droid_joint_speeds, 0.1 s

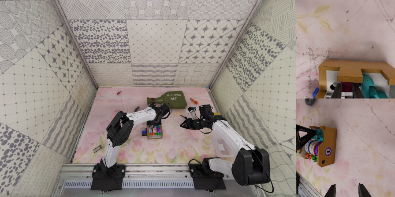R joints 5 71 47 -44 -35 6, 249 -184 126, 25 60 -76, 16 -80 -58, 31. L joints -49 117 90 -57 -16 -53, 302 27 58, 25 9 -96, 9 -99 -7, 16. Camera -128 62 882, 63 0 -77, 0 -100 0

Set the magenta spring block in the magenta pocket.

[0.00, 0.00, 0.00, 0.00, 0.00, 0.00, 0.68, 0.02, 0.00, 0.00, 0.00, 0.05, 0.02, 1.00]
